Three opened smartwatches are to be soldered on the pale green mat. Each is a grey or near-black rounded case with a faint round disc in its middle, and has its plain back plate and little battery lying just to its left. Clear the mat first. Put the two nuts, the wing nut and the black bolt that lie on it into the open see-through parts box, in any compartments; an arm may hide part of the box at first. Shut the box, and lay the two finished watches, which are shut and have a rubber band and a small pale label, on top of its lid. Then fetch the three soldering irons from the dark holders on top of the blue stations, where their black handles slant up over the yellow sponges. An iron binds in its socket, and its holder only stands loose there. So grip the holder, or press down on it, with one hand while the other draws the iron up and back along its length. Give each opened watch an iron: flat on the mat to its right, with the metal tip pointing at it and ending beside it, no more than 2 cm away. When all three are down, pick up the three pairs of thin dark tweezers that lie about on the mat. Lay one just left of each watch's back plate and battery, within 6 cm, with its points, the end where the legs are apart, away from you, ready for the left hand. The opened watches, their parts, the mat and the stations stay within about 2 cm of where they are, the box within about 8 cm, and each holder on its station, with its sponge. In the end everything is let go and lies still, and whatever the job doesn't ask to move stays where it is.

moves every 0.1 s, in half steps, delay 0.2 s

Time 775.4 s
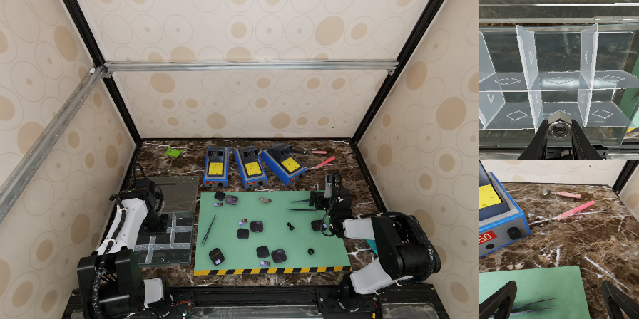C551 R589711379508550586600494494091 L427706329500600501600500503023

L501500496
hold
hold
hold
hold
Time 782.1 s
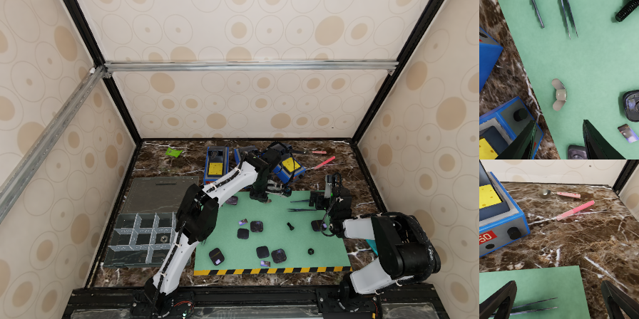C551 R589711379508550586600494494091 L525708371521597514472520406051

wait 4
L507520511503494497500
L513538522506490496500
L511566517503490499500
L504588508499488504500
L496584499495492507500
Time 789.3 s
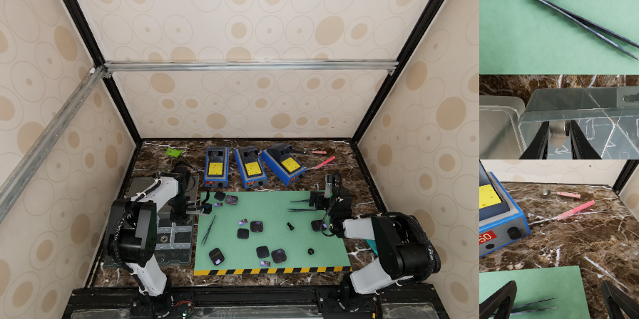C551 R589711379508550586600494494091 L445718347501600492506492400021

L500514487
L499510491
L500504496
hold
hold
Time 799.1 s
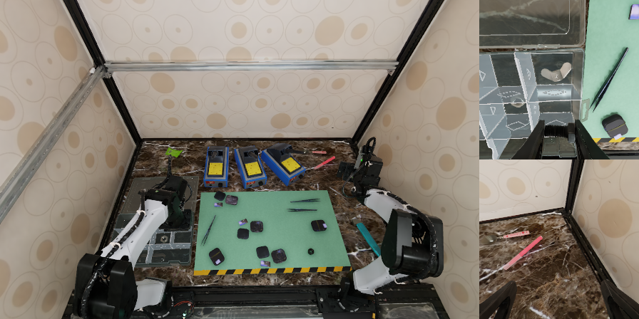C551 R619689395530550581595494468091 L446705334501599511600498503031

L495554496497498501490
L494546493497498503490
L497524497
L498508499
hold
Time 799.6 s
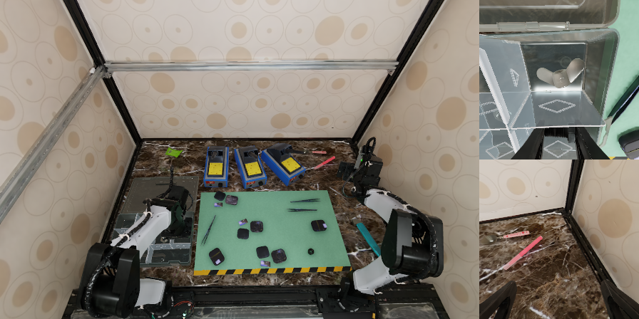C551 R619689395530550581595494468091 L446717332501600508600499503031

hold
L495498496
L495498496
L495498496
L498498495
L497498497
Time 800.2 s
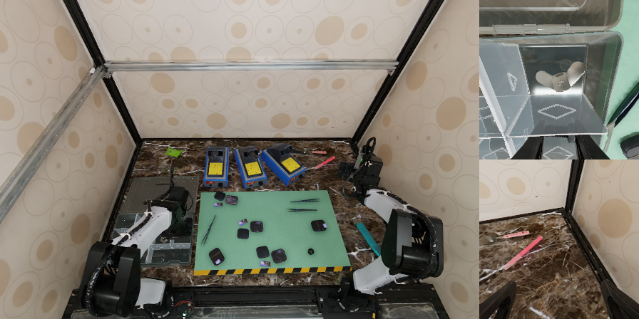C551 R619689395530550581595494468091 L446718333501600509600499503031

hold
hold
hold
L501498498500498500514
L500498500500500500507
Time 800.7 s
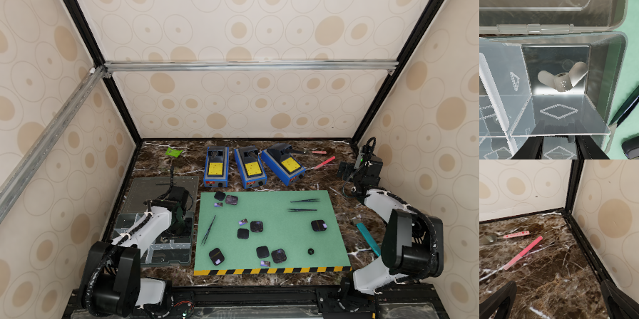C551 R619689395530550581595494468091 L445718333500600509600500504031

L500498500500500500506
hold
hold
hold
hold
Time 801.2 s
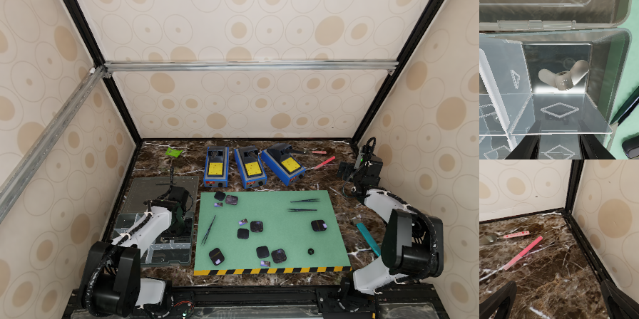C551 R619689395530550581595494468091 L445718332500600508600500504038

L501478503
L502458501
L502420501
L501396496
L531416490503514499509
L559448484501528498509
L610488475501552498506
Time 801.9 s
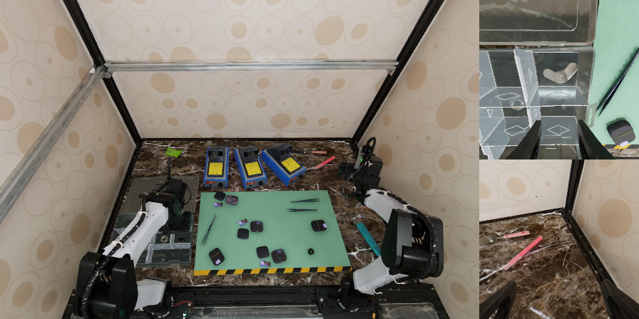C551 R619689395530550581595494468091 L446705334500599513600499504040

L639504481505566498500
L662508488508572495500
L668510496511570493500
L672508502514564490500
L677508501515562488500
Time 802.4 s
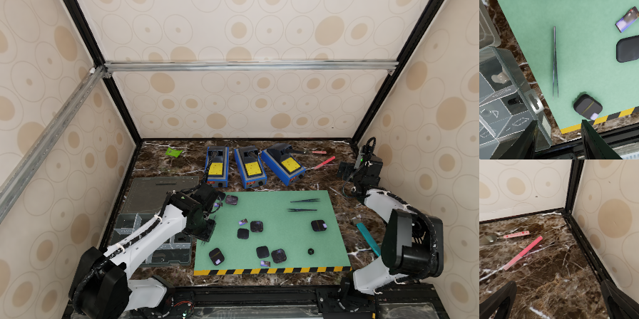C551 R619689395530550581595494468091 L470702328506599511593499463047

L677508501516556487500
L677508500516552487500
L676508497514546486500
L677508495514544486500
L675510494511540487500
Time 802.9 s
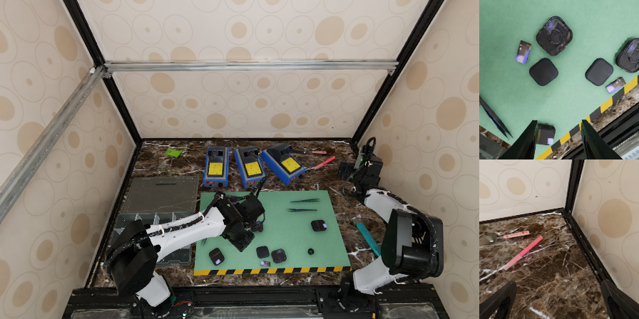C551 R619689395530550581595494468091 L504705324515598512570498428047

L672512491510538489500
L672514489509534488500
L671514487508530490500
L660514489508526490500
L645514490508524490500
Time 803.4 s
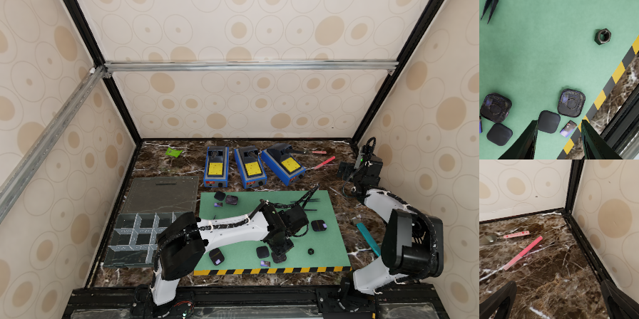C551 R619689395530550581595494468091 L538707321524596512549499413047

L603514493505518493500
L572512497504512495500
L535510498503508499500
L518510498
L510510497
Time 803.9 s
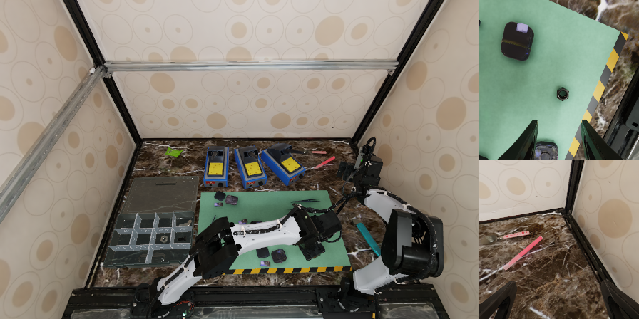C551 R619689395530550581595494468091 L562708319531594512539499408047

L511510498
L511510498
L513510499
L511512500
L511508500
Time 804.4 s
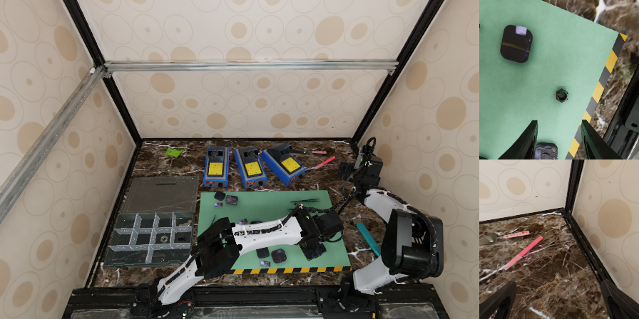C551 R619689395530550581595494468091 L563708319531594512538500407047

L510500502
L509494503
L508494503
L504498501
hold
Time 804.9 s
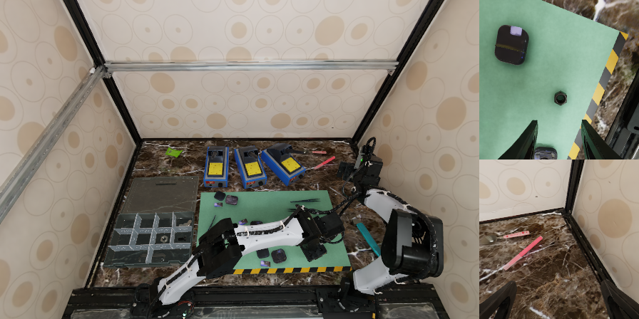C551 R619689395530550581595494468091 L564709319531594512536500407047

hold
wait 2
L509520503500500496500
L521538506500500494500
L521564506
L514588503497500503500
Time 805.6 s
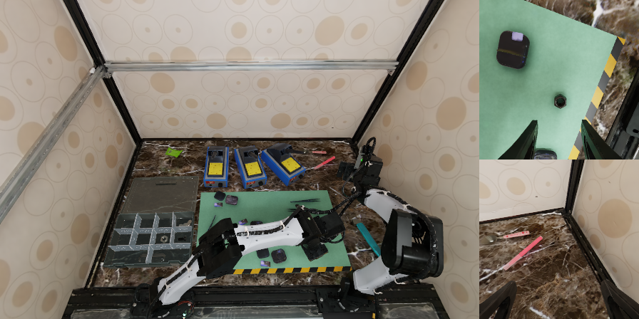C551 R619689395530550581595494468091 L565709319533593513536500407047

L504586500497500508500
L500570500497500508500
L496540499
L496518499
L494512500
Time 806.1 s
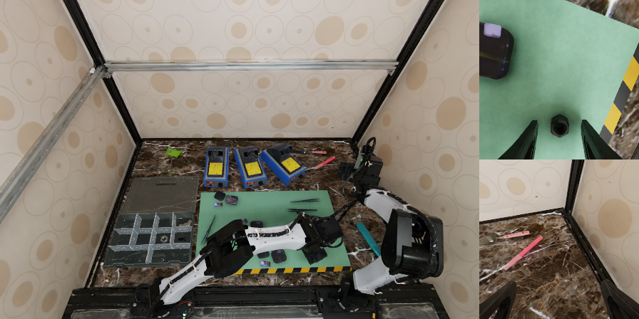C551 R619689395530550581595494468091 L568722320532594512536500407047

L492512497
L492512497
L490514498
L492512499
L492510497
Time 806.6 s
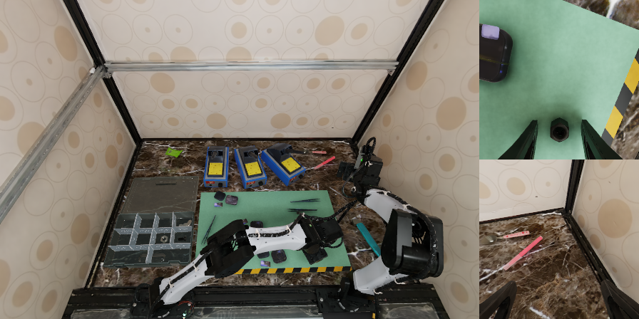C551 R619689395530550581595494468091 L568722320533594513536500407047

L496504499
L498504499
hold
hold
hold
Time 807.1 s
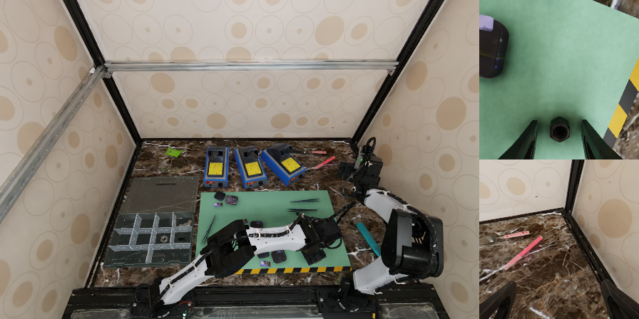C551 R619689395530550581595494468091 L567723320531594512536500407047

L500500500498500499460
L500500500498500499460
L500500500498500499473
L500500500498500499481
L500500500500500500481
L500500500500500500481
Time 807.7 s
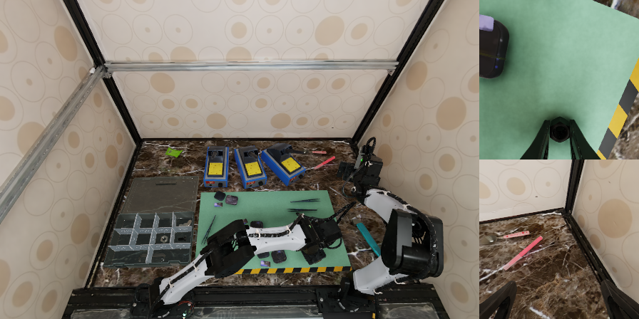C551 R619689395530550581595494468091 L567723320531594512536500407020

L494482498
L491464497
L457444501500496500490
L424422508499492502490
L376412514498488506490
L355406527499484504490
L342410535499480502490
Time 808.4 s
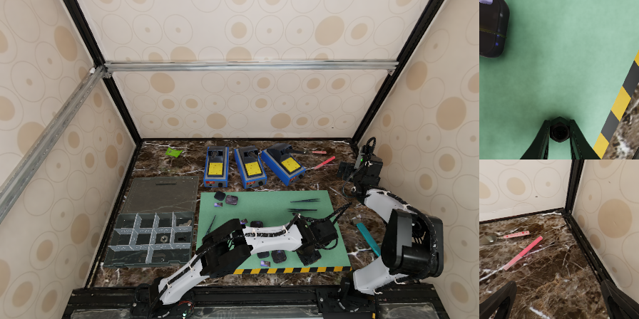C551 R619689395530550581595494468091 L560722319527596511537500407020

L338420534499478502490
L340432528499478504490
L340440524498476506490
L339444521496472505490
L335448520495468507490
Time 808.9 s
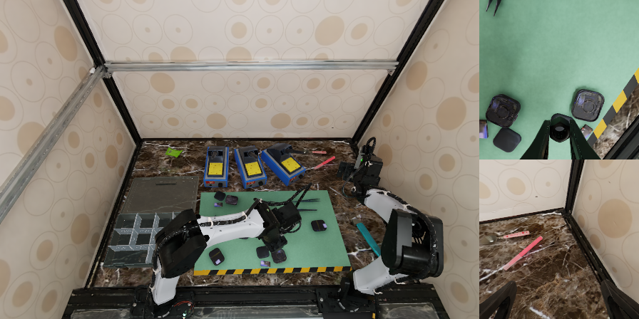C551 R619689395530550581595494468091 L527710326521597513552500414020

L334454517493462506490
L334458515493458506490
L334466511492454505490
L335468509491450507490
L335470509489448507490
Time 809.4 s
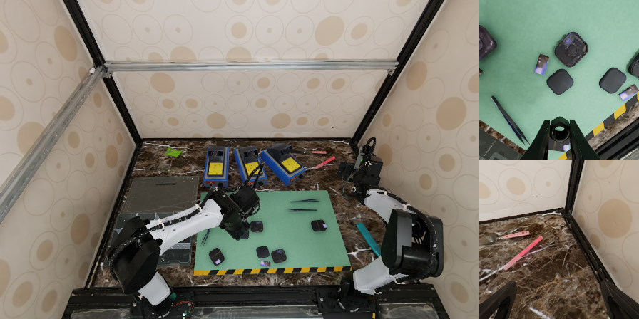C551 R619689395530550581595494468091 L495703333514598515573500431020

L337472508490448505490
L338474506490448505490
L339476502490448505490
L343476504488450504490
L347474505488450504490
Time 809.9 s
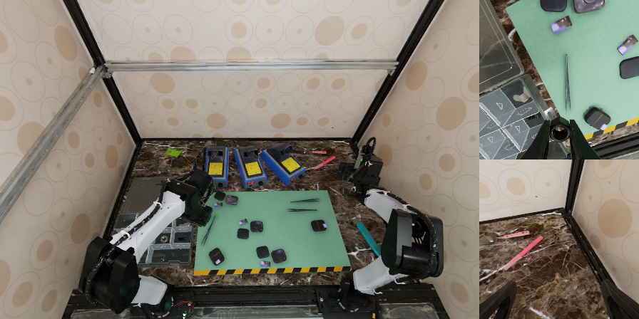C551 R619689395530550581595494468091 L461699340505599515594500466020

L365474512490456503490
L380478518491462501490
L418502519489478500490
L448518519487490500490
L481540512490502498490
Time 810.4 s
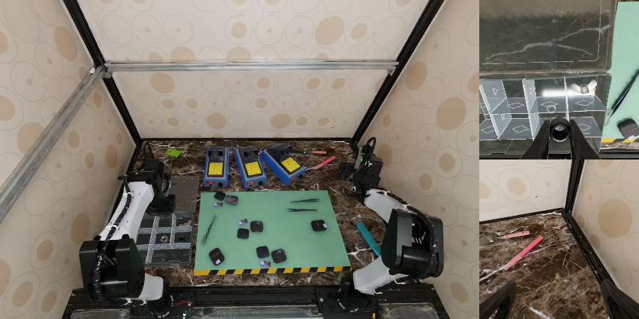C551 R619689395530550581595494468091 L430697345499599510600501503020

L494550511494504498490
L497556508
L499566502
L500570496498502499490
L500568494498500499490
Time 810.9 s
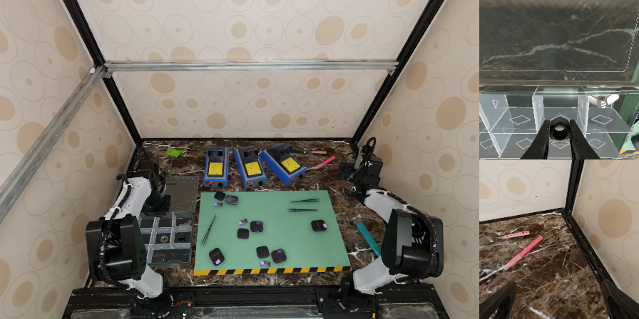C551 R619689395530550581595494468091 L426707347499600504600501505020

L500556494498500499490
L501546492496500499490
L500524494
L500510496
L500500496
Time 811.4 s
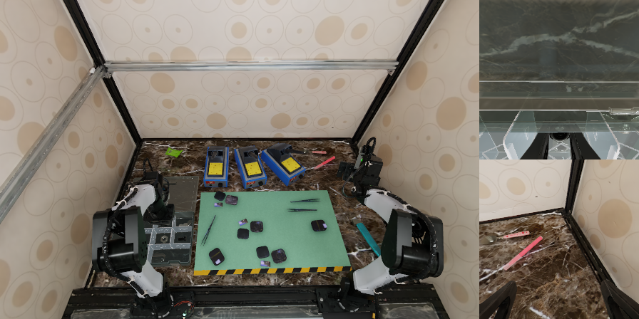C551 R619689395530550581595494468091 L426720345500600500600500504020

L500498494
L502498490
L502498490
L502498490
L502498490
L502498490
L501498492
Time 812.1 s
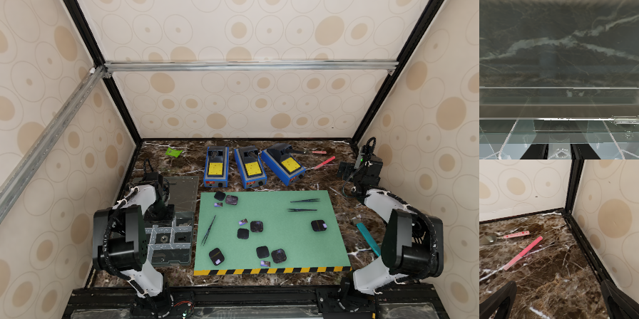C551 R619689395530550581595494468091 L426721346500600501600500504020

L500498494
hold
hold
hold
hold
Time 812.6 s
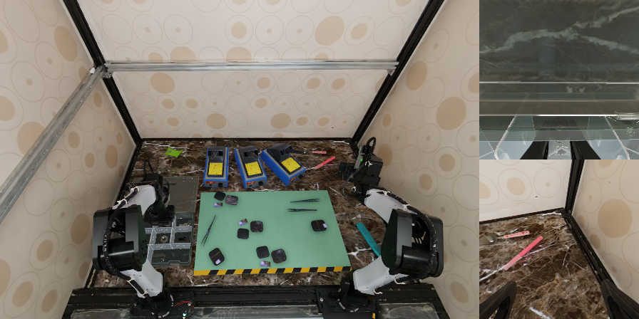C551 R619689395530550581595494468091 L426721344500600499600500504020

hold
L499498502502500501514
L499498502502500501507
L499498502502500501506
hold
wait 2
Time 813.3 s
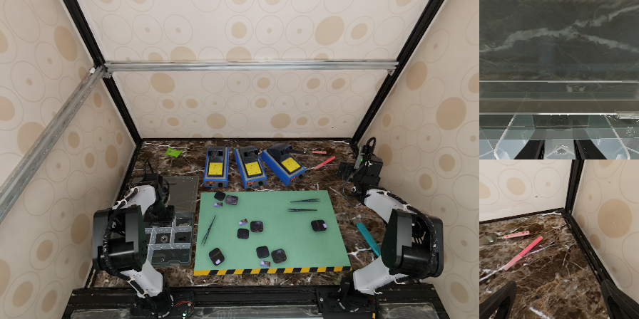C551 R619689395530550581595494468091 L426721344500600499600500504027

hold
R478504496501498509475
R456506492502496518475
R408508483505488527486 L499480502
R362512475505478534500 L499462502
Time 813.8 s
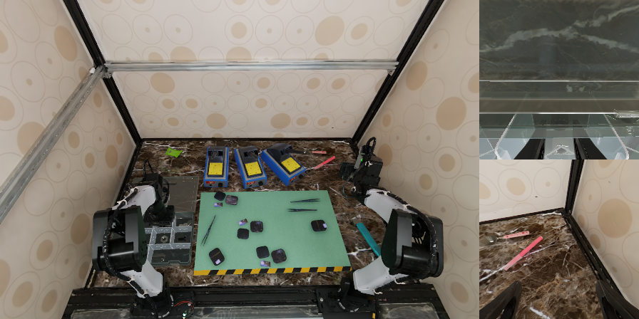C551 R619689395530550581595495468074 L426721344500600499600500504027

R329512466505472538500 L500414500
R323510464506472543500 L499372502
R327514461500472545500 L489340502524490505500
R327516459500474547500 L477332492547482507500
R329516460495476547500 L470338472562476510500
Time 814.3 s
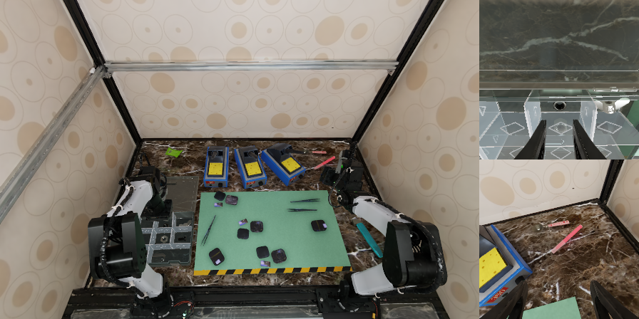C551 R591691391508552585597514483067 L426708346499600504600500505027

R327516459493476548500 L467342473577472511500
R327512459490476550500 L469356476579472512500
R329516462486478550500 L467366479581472513500
R329524462480478548500 L467378490572474512500
R329526466476478549500 L468382495568478512500
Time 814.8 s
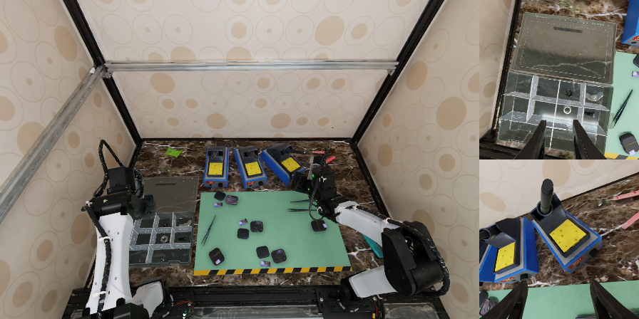C551 R556692384477551583592540501067 L420675338487587548598503521027

R328514468476480547500 L475408505552484511500
R328506470476482547500 L480430514538490508500
R326508468474482542500 L488456521525496503500
R329514466471484538500 L488470526516498502500
R330518463469484533500 L492474527515498501500
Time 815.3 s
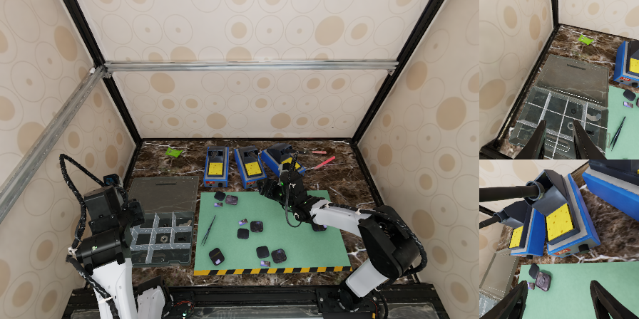C551 R521697377452553569578563506067 L416658332474566571594501534027

R331520461467484531500 L492474527514500503500
R329518460466484528500 L492474527514500503500
R332522459465486525500 L490474526514500503500
R338520459468484522500 L494478523512500502500
R342522461473484520500 L496482518508500501500
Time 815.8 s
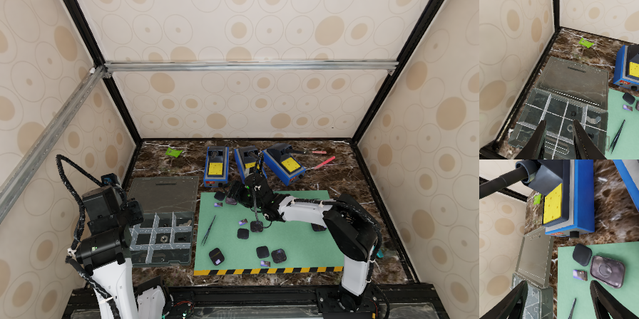C551 R486699372433551554562579503067 L415657333473564572594500535027

R377546474479486511500 L498486510506500502500
R409568487483490505500 L500490504
R452580497486494497500 L500492500
R475576504489498496500 L500494500
R486546497492498497500 L501496498
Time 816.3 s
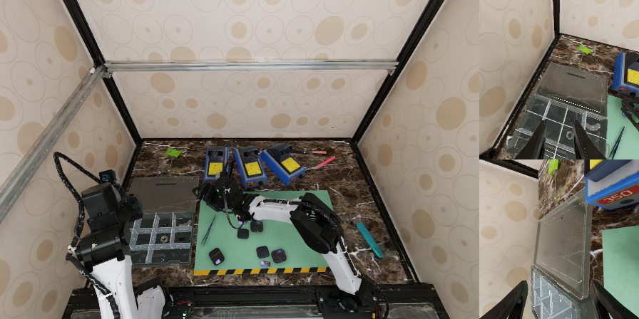C551 R459704369423547543552586498067 L414655335472561574594499535027

R489518496 L501496498
R491502497 L499496497
R491502497 L499496497
R491504495 L501496498
R493506495
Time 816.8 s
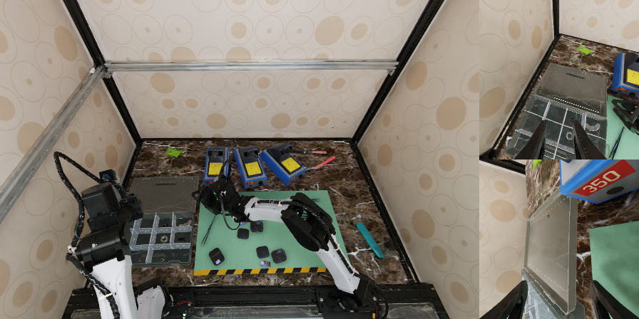C551 R457711369424550541553584495067 L415655336473561574594499535027

R495508496
R498510495
R498506495
R497502497
hold
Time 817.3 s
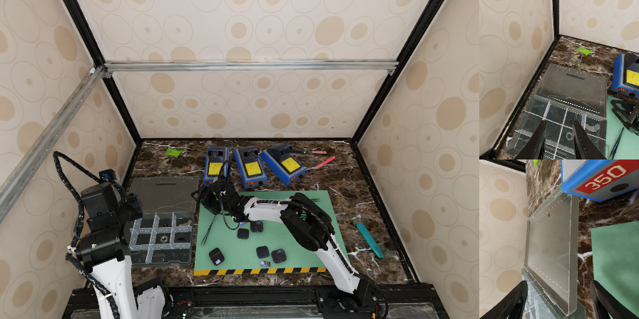C551 R457711369424550541553585495067 L415654336473561575594499535027

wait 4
R490506503503500503500
R480510503506500507500
R470524502506500507500
R467534498504500506500
R466524500
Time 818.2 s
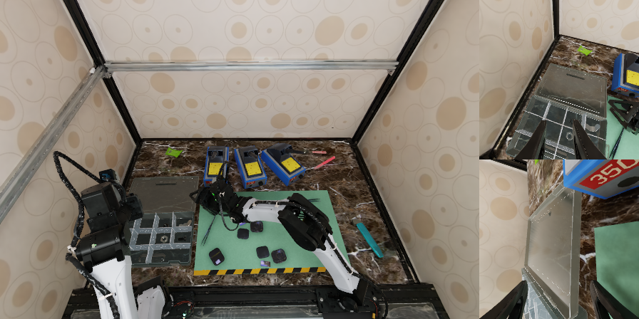C551 R454713369422548540552586496067 L415654336472561575594499535027

R468512505
R471498509
R476498508502504501500
R489500507
R500508504
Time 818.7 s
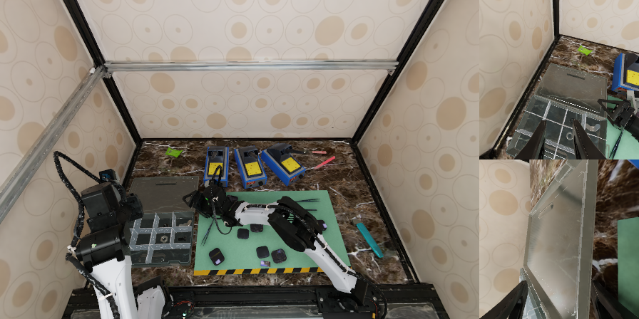C551 R446716368420544540548588499067 L415654335472561574594499535027

R505506504
R505506504
R505506504
R505506504
R506506502
R506506502
